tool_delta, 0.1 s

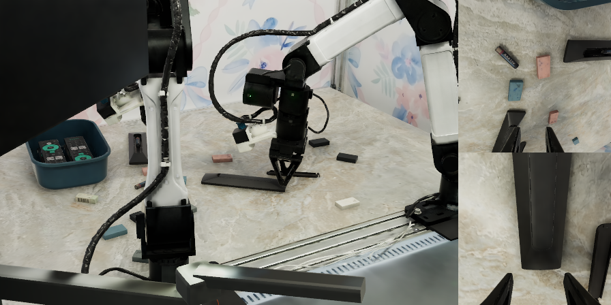R 124 602 1268, -6 100 2, 19 -1 98, 50. L -136 515 1288, 2 95 32, -20 -31 93, 21. Camera 639, 1 40 92, 100 -1 0

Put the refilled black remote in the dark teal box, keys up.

R511502504501522499513 L487505488483494506512
